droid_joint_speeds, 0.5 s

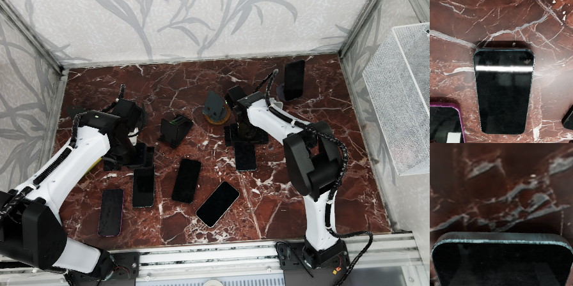R joints 24 125 91 -57 0 24, 370 -140 14, -1 -1 -100, 0 -100 1, 91. L joints -19 97 75 -69 0 -20, 275 207 109, -5 1 -100, 1 -100 -2, 90. Camera 13 -34 864, 39 0 -92, -5 -100 -2

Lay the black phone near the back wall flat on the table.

[-0.18, -0.54, -0.32, 0.25, 0.12, -0.35, 0.00, 0.00, 0.00, 0.00, 0.00, 0.00, 0.00, 0.00]
